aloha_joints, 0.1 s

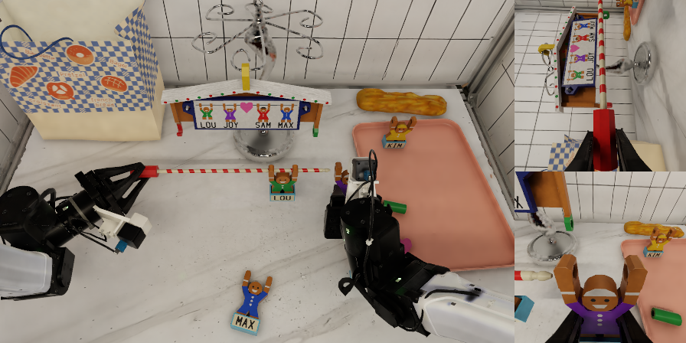R joints 36 80 29 25 34 14, 351 -166 132, 93 -2 -37, -1 -100 2, 35. L joints 6 102 25 77 54 87, 374 206 154, 67 -74 0, -4 -4 -100, 20. Camera 4 5 714, 56 -1 -83, -1 -100 1
[0.112, 1.788, 0.435, 1.344, 0.939, 1.517, 0.21, 0.629, 1.397, 0.503, 0.438, 0.599, 0.244, 0.38]

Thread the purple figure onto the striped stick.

[0.112, 1.788, 0.435, 1.344, 0.939, 1.517, 0.00, 0.651, 1.437, 0.524, 0.428, 0.626, 0.259, 0.00]
